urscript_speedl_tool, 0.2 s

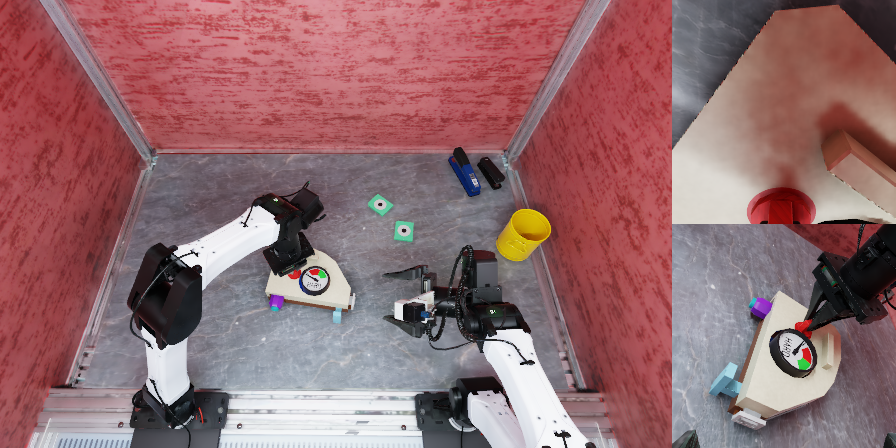R 105 737 276, -91 35 23, 0 -55 83, 80. L -110 840 389, 1 100 0, 86 -1 50, 9. Camera 924, -1 85 52, 100 1 0

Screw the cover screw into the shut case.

speedl(in_tool([0.000, 0.000, 0.000, 0.00, 0.00, 0.00]), a=5) # right
rq_move(42) # right
speedl(in_tool([-0.001, 0.000, 0.013, 0.02, 0.02, 0.52]), a=5) # left
rq_move(249) # left
